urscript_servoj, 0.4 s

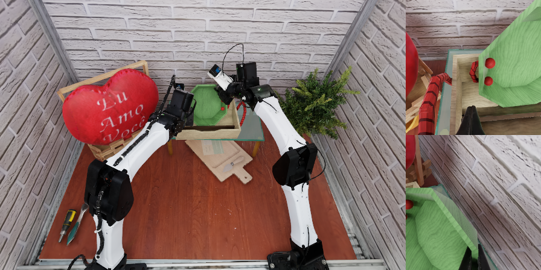R joints 18 133 144 -40 -15 -34, 600 -71 288, 72 49 -49, 68 -63 38, 6. L joints -30 112 105 -30 -20 -15, 511 77 241, 80 -7 -59, -8 -100 1, 0. Camera -129 61 883, 63 -7 -77, -7 -100 4
servoj([0.3082, 2.3264, 2.5066, -0.6911, -0.2533, -0.5990]) # right
rq_move(239) # right
servoj([-0.5211, 1.9632, 1.8288, -0.5258, -0.3458, -0.2665]) # left
rq_move(255) # left

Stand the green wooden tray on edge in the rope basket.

servoj([0.3043, 2.3279, 2.4903, -0.6765, -0.2460, -0.5968]) # right
rq_move(198) # right
